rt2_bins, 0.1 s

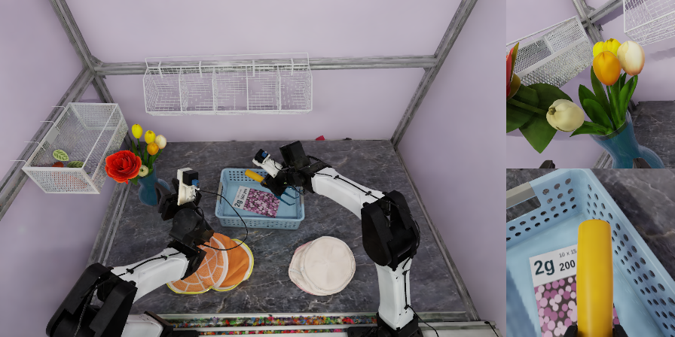R 462 3 122, 40 57 -72, 83 -56 2, 19. L 348 285 271, 79 61 9, 57 -68 -46, 50. Camera -101 49 892, 63 0 -78, -2 -100 -1

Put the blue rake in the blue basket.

0 128 131 120 128 129 132 255 127 130 128 131 129 131 117
